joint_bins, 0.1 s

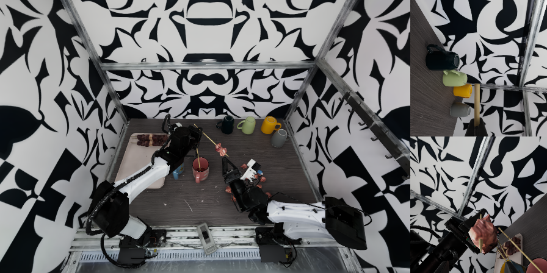R joints 66 67 22 58 45 54, 237 -63 278, 92 34 17, 30 -36 -88, 52. L joints -34 86 64 9 -7 -86, 412 46 280, 85 -45 -25, 18 -21 96, 3. Camera -128 41 909, 62 -2 -78, -2 -100 1

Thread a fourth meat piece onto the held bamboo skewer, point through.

133 114 124 104 130 131 142 128 128 128 128 126 128 0
